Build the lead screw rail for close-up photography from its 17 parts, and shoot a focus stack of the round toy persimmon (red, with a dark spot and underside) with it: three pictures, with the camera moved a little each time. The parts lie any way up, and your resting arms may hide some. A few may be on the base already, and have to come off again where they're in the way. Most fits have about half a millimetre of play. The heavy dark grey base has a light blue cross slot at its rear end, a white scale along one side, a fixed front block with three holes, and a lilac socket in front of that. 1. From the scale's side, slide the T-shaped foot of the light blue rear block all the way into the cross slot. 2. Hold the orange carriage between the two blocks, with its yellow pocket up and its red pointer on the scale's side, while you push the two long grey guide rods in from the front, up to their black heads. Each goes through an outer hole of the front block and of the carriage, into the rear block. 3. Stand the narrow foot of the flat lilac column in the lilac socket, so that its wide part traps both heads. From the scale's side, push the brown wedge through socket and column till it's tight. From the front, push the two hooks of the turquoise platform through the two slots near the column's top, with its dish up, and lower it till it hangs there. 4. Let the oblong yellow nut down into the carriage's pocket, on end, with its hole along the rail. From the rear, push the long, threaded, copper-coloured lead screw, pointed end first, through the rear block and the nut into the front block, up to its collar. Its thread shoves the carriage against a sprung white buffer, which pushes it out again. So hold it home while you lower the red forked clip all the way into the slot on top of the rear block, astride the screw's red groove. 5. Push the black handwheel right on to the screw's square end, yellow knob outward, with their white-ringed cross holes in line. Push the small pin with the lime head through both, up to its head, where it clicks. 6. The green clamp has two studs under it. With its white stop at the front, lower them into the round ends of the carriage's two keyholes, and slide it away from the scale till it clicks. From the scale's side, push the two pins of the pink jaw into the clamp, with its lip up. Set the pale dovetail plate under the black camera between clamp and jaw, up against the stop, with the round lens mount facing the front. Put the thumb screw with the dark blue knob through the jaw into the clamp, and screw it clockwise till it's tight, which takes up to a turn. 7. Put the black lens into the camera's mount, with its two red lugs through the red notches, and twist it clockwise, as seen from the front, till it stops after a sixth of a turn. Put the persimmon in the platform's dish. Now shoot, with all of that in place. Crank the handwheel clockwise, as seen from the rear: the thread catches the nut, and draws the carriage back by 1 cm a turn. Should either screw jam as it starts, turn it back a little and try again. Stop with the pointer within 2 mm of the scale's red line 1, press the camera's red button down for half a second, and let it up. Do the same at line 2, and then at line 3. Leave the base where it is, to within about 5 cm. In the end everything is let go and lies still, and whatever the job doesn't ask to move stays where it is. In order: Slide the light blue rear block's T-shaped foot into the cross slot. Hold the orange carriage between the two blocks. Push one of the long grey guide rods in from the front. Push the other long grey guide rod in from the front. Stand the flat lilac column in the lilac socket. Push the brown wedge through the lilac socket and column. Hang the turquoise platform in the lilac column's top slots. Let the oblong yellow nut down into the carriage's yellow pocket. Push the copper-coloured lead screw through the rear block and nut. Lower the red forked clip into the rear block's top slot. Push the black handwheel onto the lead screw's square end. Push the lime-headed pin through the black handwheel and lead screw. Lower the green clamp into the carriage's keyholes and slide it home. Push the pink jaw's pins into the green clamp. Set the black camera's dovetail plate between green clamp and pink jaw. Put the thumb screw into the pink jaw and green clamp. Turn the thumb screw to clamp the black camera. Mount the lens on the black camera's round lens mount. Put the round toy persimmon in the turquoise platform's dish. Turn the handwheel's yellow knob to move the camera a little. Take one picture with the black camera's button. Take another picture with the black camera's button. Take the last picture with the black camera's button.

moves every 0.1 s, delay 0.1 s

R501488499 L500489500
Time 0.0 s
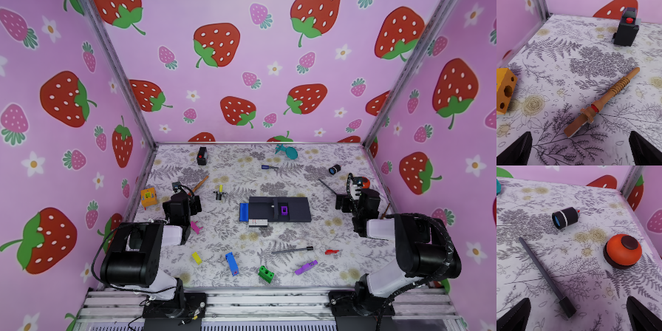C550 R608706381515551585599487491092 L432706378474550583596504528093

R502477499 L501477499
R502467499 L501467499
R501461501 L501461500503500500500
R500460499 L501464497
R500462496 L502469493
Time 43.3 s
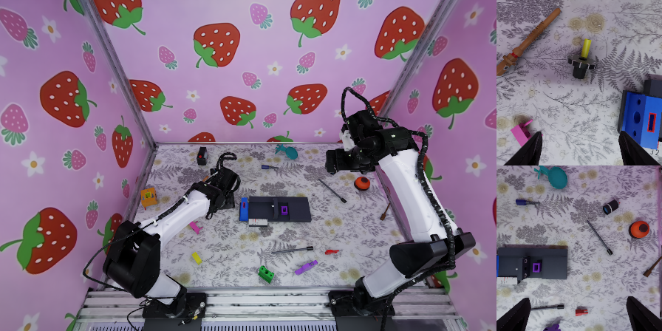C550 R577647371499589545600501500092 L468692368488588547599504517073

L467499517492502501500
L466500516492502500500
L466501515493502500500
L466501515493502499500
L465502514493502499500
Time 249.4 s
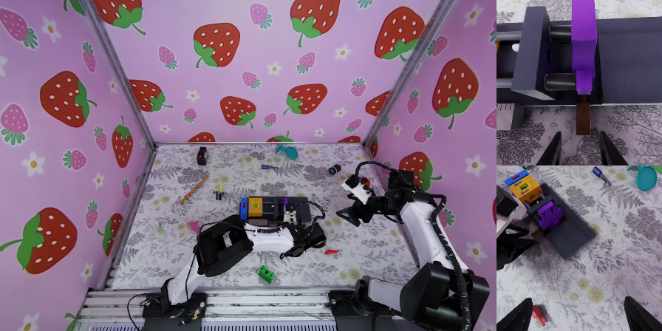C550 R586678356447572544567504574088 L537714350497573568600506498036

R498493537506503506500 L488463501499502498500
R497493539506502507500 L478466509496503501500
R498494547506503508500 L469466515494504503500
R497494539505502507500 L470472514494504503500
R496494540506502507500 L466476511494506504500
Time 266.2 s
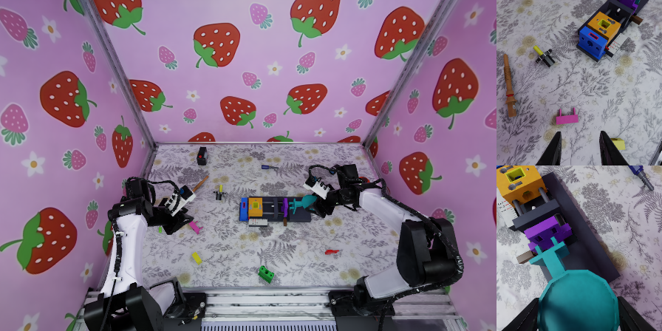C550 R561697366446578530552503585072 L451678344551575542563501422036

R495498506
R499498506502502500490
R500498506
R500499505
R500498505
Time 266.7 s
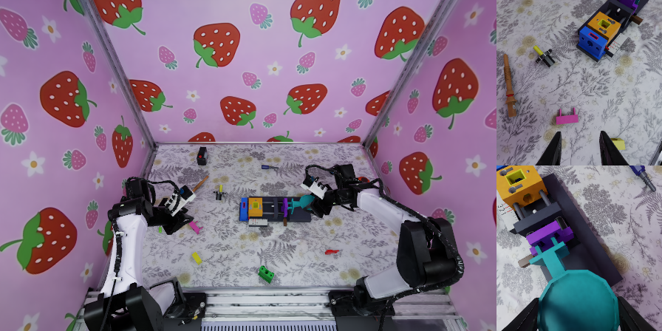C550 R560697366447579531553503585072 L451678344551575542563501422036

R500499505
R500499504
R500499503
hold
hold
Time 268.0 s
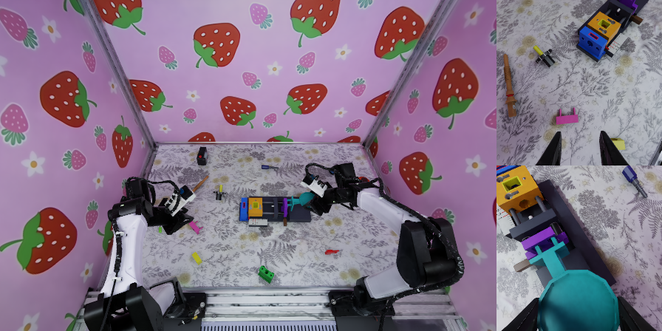C550 R560696368447578534554500584072 L451678344551575542563501422036

R496504497
R496504497
R493504497
R490504497
R489504497
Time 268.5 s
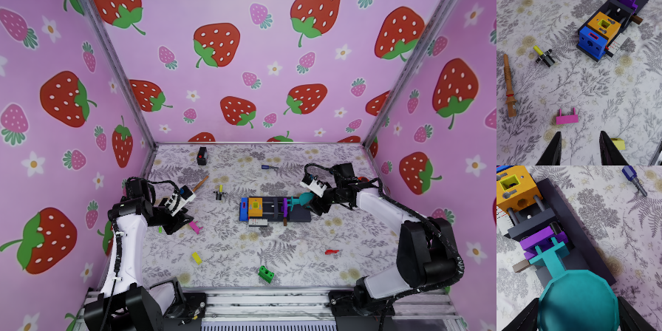C550 R559696368449579534555499584072 L451678344551575542563501422036

R487503498
R484502498499498503490
R483502498499497504490
R500500500500500500490
hold
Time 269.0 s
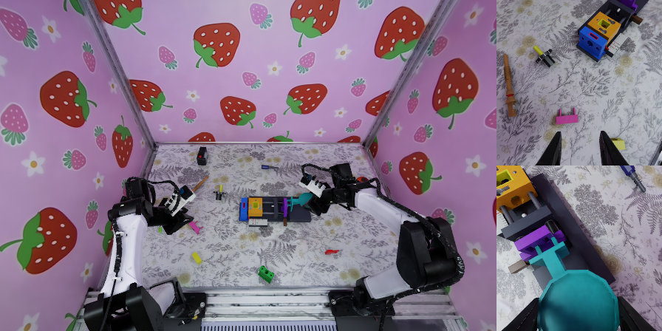C550 R559697368452580535557498582072 L451678344551575542563501422036

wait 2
R500501500500498502490
R501502500499497504490
R500503499499496505490
R498503498499495506490
R497502495498496505490
R497502493498497503490
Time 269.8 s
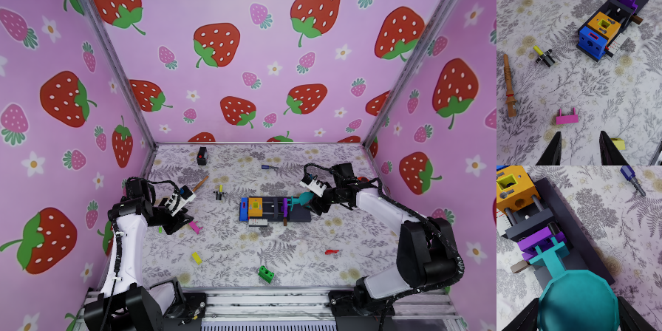C550 R560696368448578535554499584072 L451678344551575542563501422036

R497502493497498502490
R497504490497498502490
R497505488496498502490
R497506486496498502490
R496506487497498502490
R496507488497498502490
R497510490497498502490
R498512492496498502490
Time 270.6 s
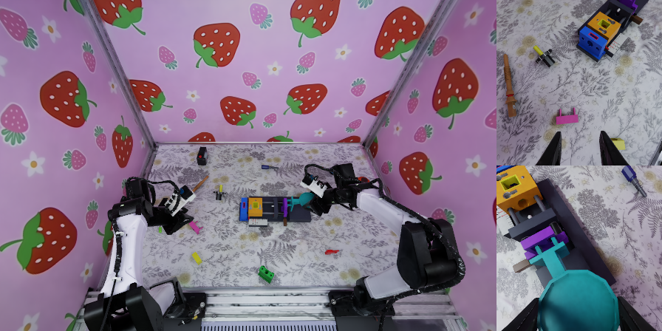C550 R560696368448578534554499584072 L451678344551575542563501422036

R498512492496498502490
R498510494497498502490
R498508497497498502490
R498506499498498502490
R498505501498498502490
R495504499498498502490
R492502497498498503490
R493501496498498502490
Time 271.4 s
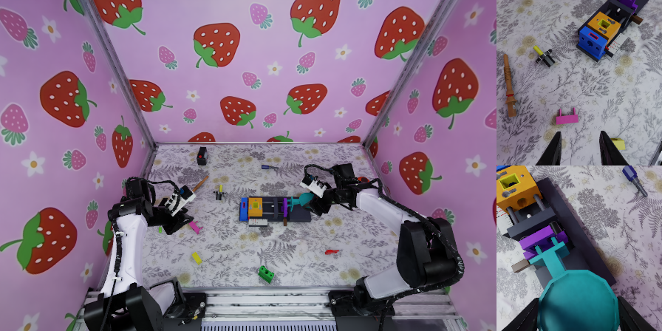C550 R559696368448578534554499584072 L451678344551575542563501422036

R494500496498499502490
R495501496
R495501496
R495501496
R495501496
R495501496
R495501497
R495501497
R495501497
R496501497
R496501497
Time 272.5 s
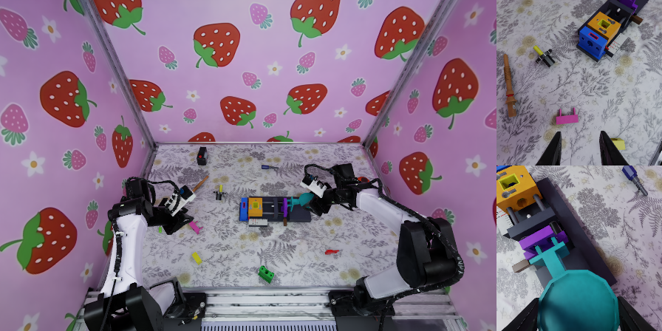C550 R560696368448578534554500584072 L451678344551575542563501422036

R496501497
R496501497
R499501497
R502501498
R505501498
R508501498
R510501498
R510501499
R508502501
R504502501501501498490
R502502503
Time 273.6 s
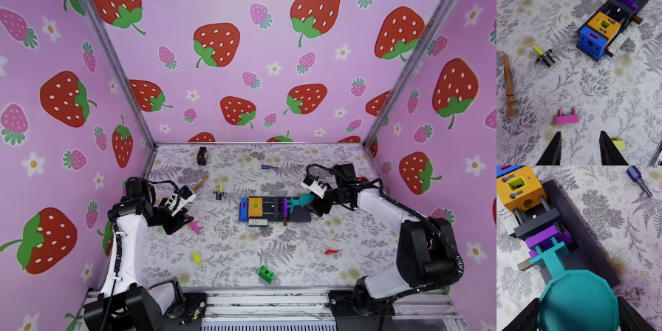C550 R559696367445577532553502585072 L451678344551575542563501422036

R501502503
R502502502
R502501501501500499490
R504501500
R504501500
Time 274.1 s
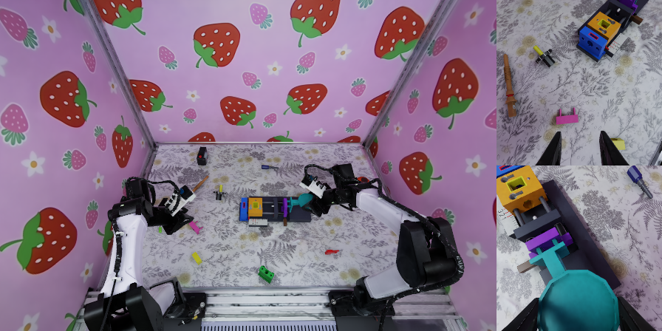C550 R558696367446578532553501585072 L451678344551575542563501422036

R504501500
R505502500
R505501500
R505502500
R504501500
R504502500
R504502500
R504501500
R503501500
R502501499
R502501499
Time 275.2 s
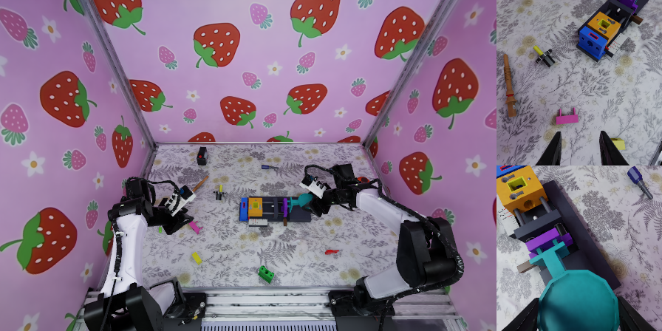C550 R558696367445577532552501585072 L451678344551575542563501422036

R502501499
R502501499
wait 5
R504501499499502498490
R507501499499503498490
R507501500499503498490
R506501500499503498490
R505501500499503498490
R504501500499502498490
R504501500499502498490
R504501500499502498490
R504501500499502498490
R504501500499502498490
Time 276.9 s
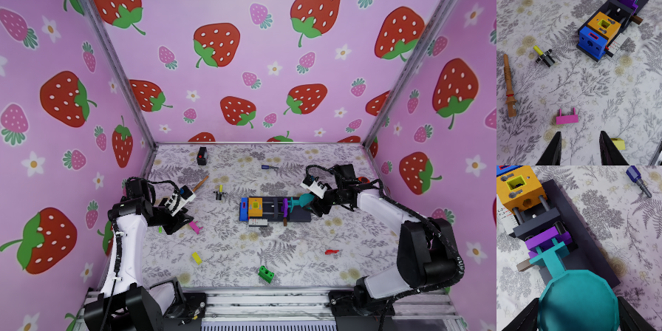C550 R559696367446577533553501585072 L451678344551575542563501422036

R503501500
R502500501
R501498504
R500497506
R500497505
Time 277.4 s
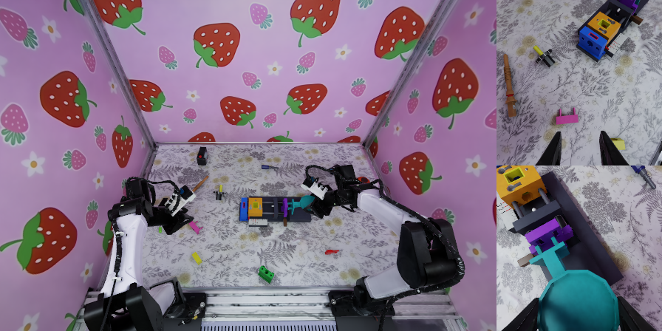C550 R560698365447579531554503584072 L451678344551575542563501422036

R499497505
R499497505
R499497505
R499497504
R499498502
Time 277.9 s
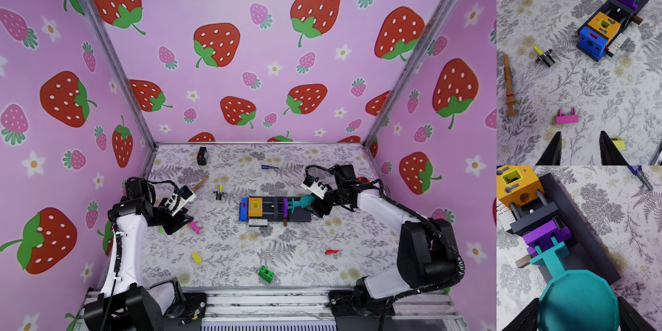C550 R560697366447579532554502584072 L451678344551575542563501422036

R500499502
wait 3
R498500500
R496500499
R495500499
R495500499
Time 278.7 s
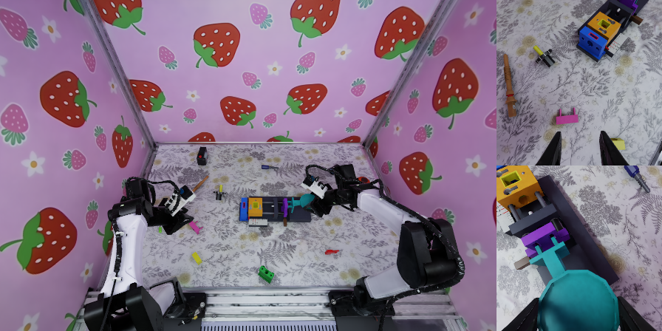C550 R560697367447578533555501584072 L451678344551575542563501422036

R495500499
R494500499
R495500499
R496500499
R496500499
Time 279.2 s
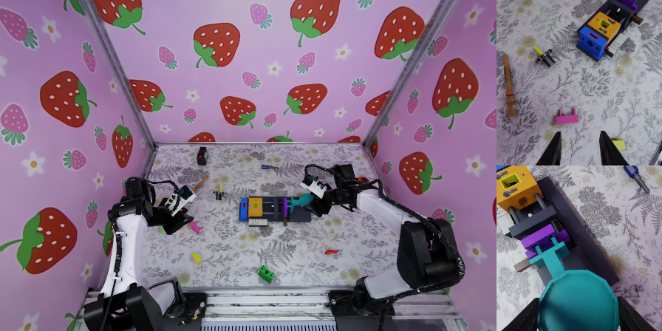C550 R560697367448578533555501583072 L451678344551575542563501422036

R496500499
R497500500
R498500500
R498500500
R500500500
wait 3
R503500500
R506500500500499501490
R508500500500498501490
R509500499500497502490
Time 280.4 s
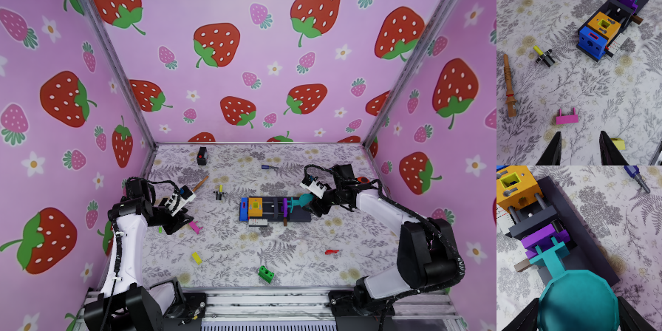C550 R559697367448579533555501584072 L451678344551575542563501422036

R504500500
R499501500
R494502500499498501490
R495503499
R496504498
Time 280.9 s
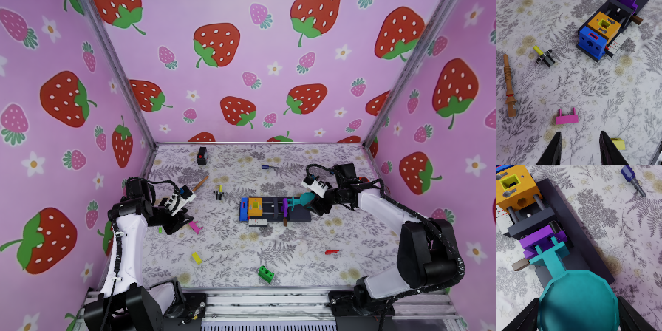C550 R560696368447577534553499585072 L451678344551575542563501422036

R499503498
R500503498
R500503498
R500503498
R500503498
R500503498
R500503498
R500503499
R500503499
R500502499
R500501498
hold
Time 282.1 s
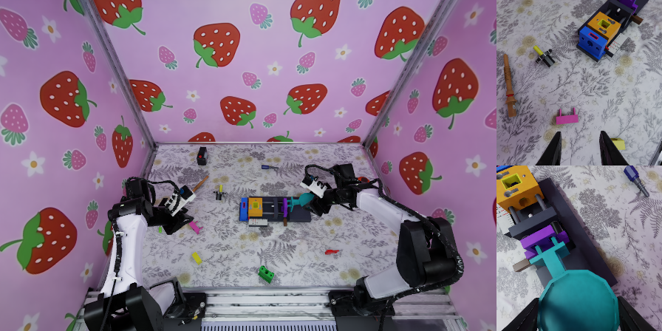C550 R560697368447578533553500585072 L451678344551575542563501422036

hold
hold
hold
hold
hold
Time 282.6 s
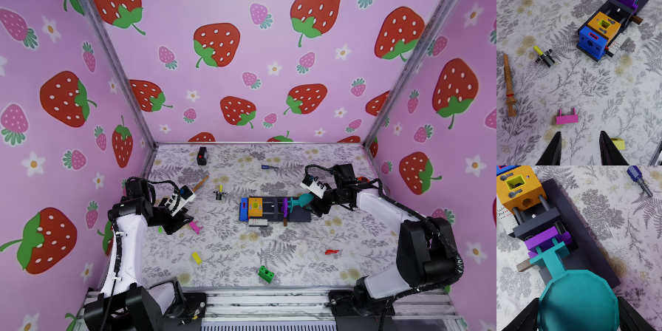C550 R559697367446578532553502585072 L451678344551575542563501422036

hold
L509507510500500507500
L518513520500500513500
L516514521500499513500
L514514526502494513500
L514513531504490513500
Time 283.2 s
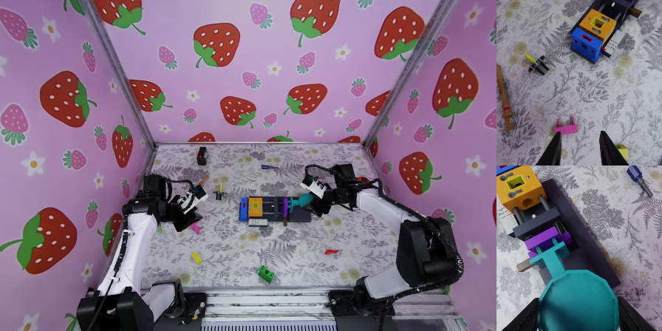C550 R559697367446578532553502585072 L458681348545579541558508419036

L521513534505491514500
L525511535507489511500
L525509535509486509500
L527506534510486507500
L530504531511486505500
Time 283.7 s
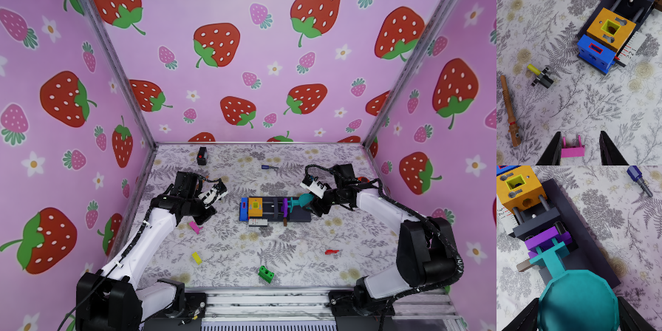C550 R559697367446578532553502585072 L472685355533582546558520421036

L532504529512486503500
L533502526512486502500
L534502522512486500500
L535503519512486499500
L536502517513487498500
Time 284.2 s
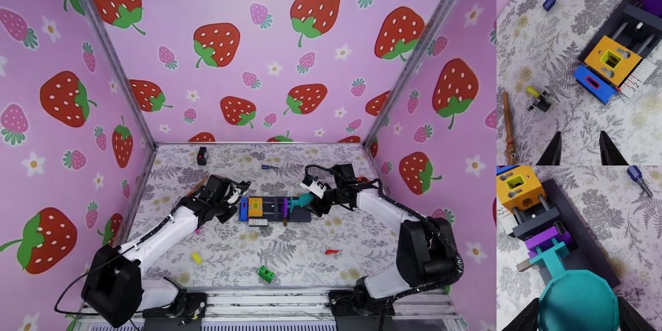C550 R559697367446578532553501585072 L488689360527579555562530428036

L537502513513487496500
L537503509513487495500
L537503507512487495500
L536505503512488494500
L536505500511488493500
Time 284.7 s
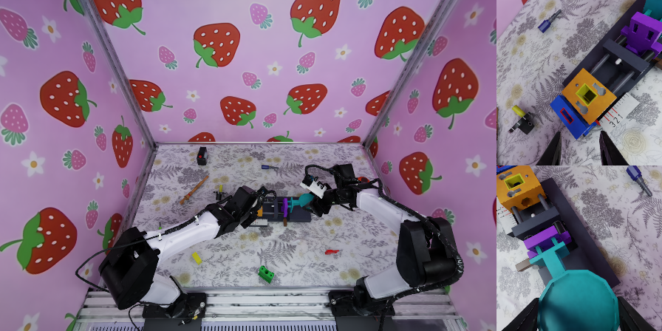C550 R559697367446578532553501585072 L505693359525573564567535434036

L535503499512489492500
L535505495512489491500
L534506493511489491500
L533507491511489491500
L529507489510490491500
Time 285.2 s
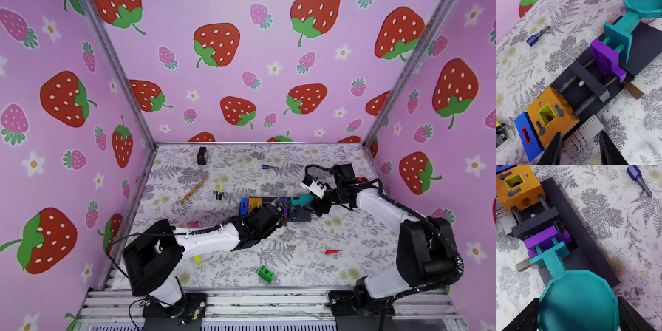C550 R559697367446578532553501585072 L520698352526566571572536440036

L525505491510490491500
L521502493510491491500
L516501495509491492500
L510499500507492494500
L508498500507493494500
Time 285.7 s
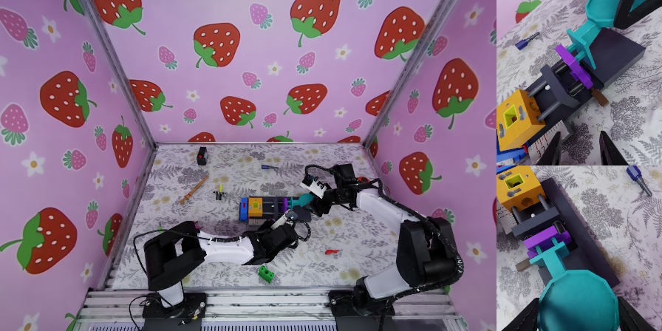C550 R559697367446578532553501585072 L529702346527560576576535445036

L507498501506494495500
L508499499506495495500
L507501498505495496500
L506501498505495496500
L506501498505495497500
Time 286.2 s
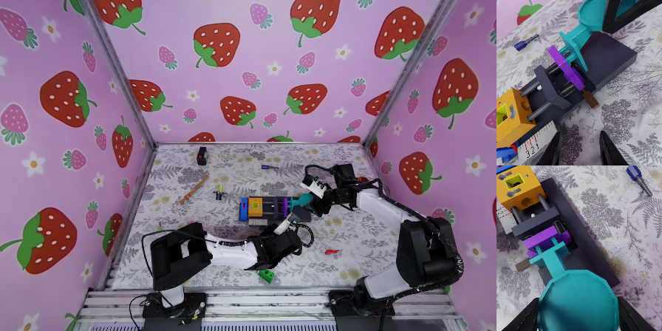C550 R559697367446578532553501585072 L531703344528557577578534447036

L505500500505495497500
L503499502504495498500
L501496505504496498500
L501495506504496498500
L501495506504496498500
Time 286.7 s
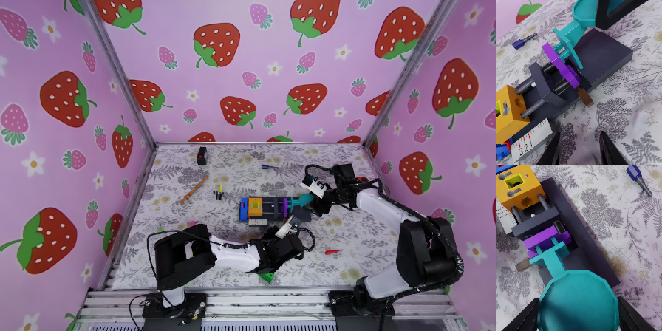C550 R559697367446578532553501585072 L532704343527557578578534448036

L501495505504496498500
L501495506504496498500
L501495506504496498500
L501495505504496498500
L501496505503497498500
L502496503502498498500
L502497502
L502498501
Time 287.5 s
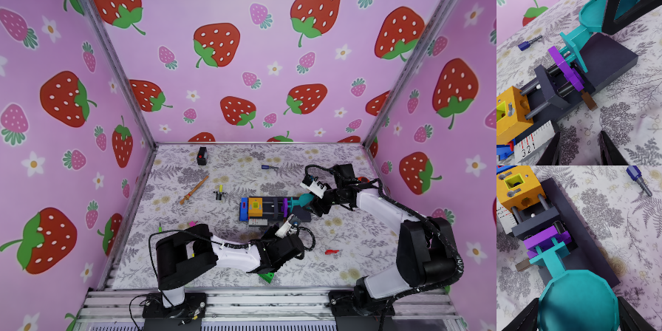C550 R559697367446578532553501585072 L532703344526554580581534452036

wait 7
R499500500
R498499500499500500490
R497500500
R498500500
R498500500
R498499501
R498499501
hold
hold
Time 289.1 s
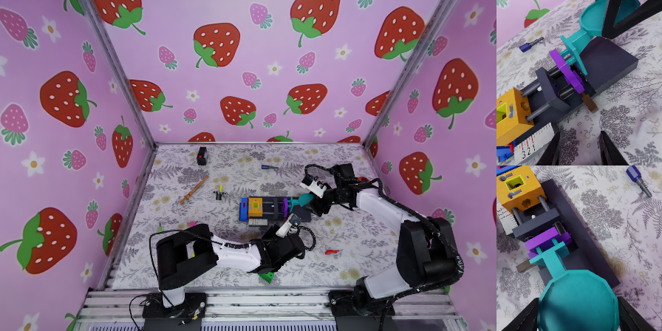C550 R559696367446578532553501585072 L533702344526553581581534452036

hold
hold
R497500500
R494500501501500501490
R492499501
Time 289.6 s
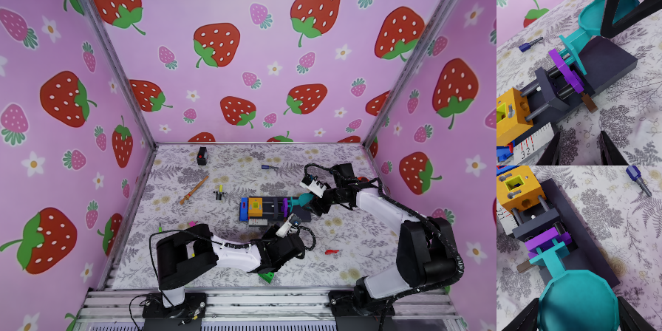C550 R558696367447578532553502585072 L533703344526553581581534452036

R491500501
R491501501
R491502501
R494502500500500501490
R496502500
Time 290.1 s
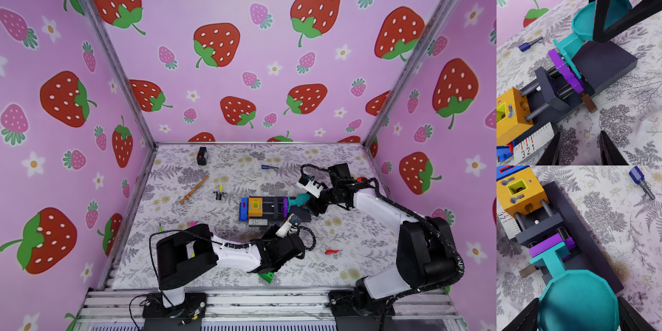C550 R556696367447578532553501585072 L533703344526553580581534452036

R500502500
R503502501
R505503501
R503502500
R499501500
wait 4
R497500500
R493500499500499503490
R491499499500498503490
R490498500501498504490
R488497500501498504490
R485496499501497505490
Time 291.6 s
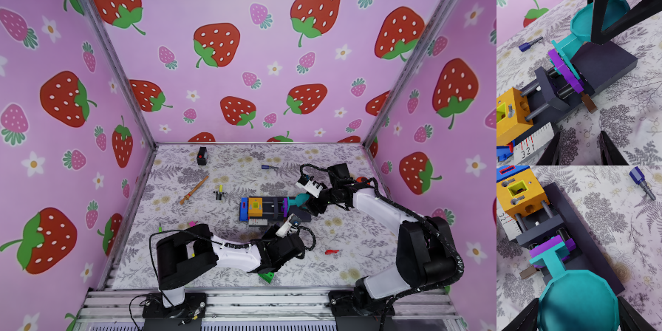C550 R555696367447578532553502585072 L533703344526553580581534452036

R486495499501497505490
R489497499500498504490
R492498499500498503490
R492498498500498503490
R495499499
R498500499500499502490
R500501499500500501490
R503502500500501500490
R503502499
R501502499
R500501499
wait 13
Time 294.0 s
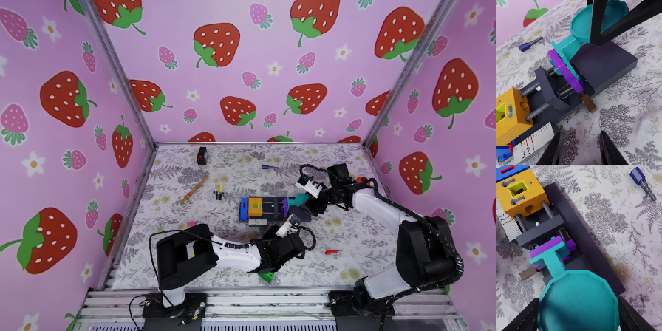C550 R555696367447578532553501585072 L533703344526553580581534452036

hold
R499500499
R498500499499500501490
R497503498
R497505498
R498507498
R499507499
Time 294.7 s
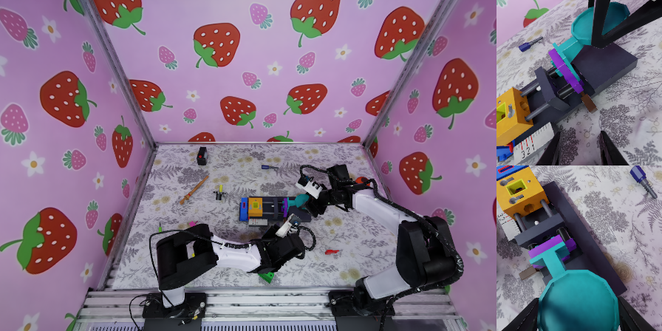C550 R555698367447578533554502584072 L533703344526553580581534452036

R499507499
R499507499
R500504500
R500501501
R500500501
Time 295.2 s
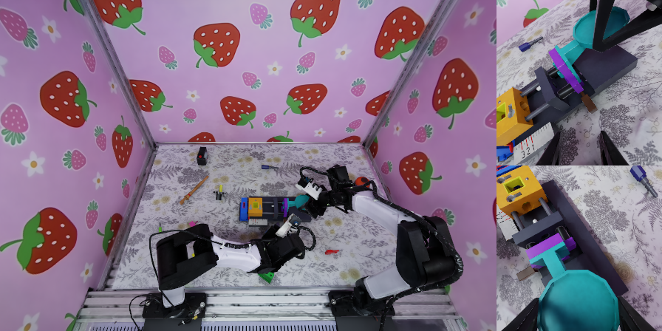C550 R555699367447578533554501584072 L533703344526553580581534452036

R499498500499498501490
R499499500
R499499500499498500490
hold
hold
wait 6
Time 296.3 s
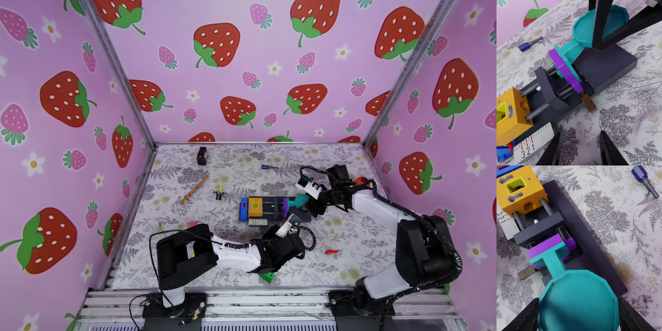C550 R555698367446578532553502585072 L533703344526553580581534452036

hold
hold
R500501500500500500521
R500501500500500500521
R500501500500500500519
hold
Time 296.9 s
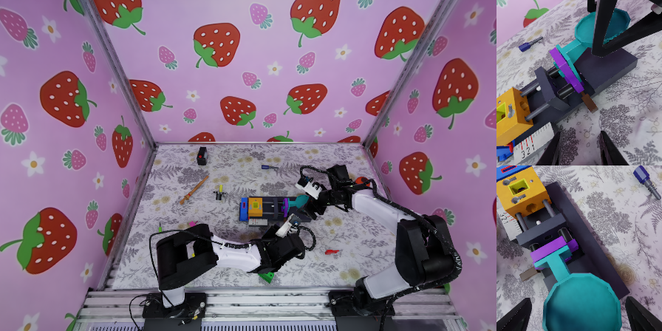C550 R555698367445577531553503585091 L533703344526553580581534452036

R502501501
R502501501
R502501501
R502501501
R502501501
R502501501
R502501501
hold
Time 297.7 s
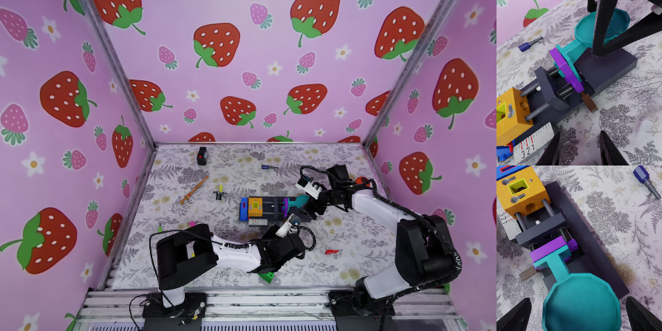C550 R555698367446578532553502585091 L533703344526553580581534452036

hold
hold
hold
R504490497 L491486503500496500471
R508480494500499502500 L484472507500491499471
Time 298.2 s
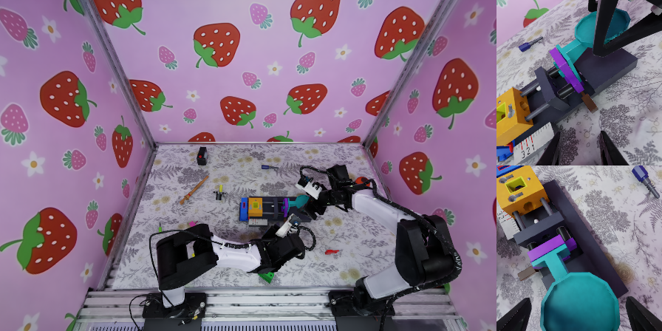C550 R555698367446578532553502585091 L532703344525554580581534452022

R514472490 L477458507498485496485
R517464488502499502500 L474445508497480492500
R521463482502499503500 L478458505494480491500
R525467475501499503500 L480479503491481494500
R525474474 L482497501490483497500
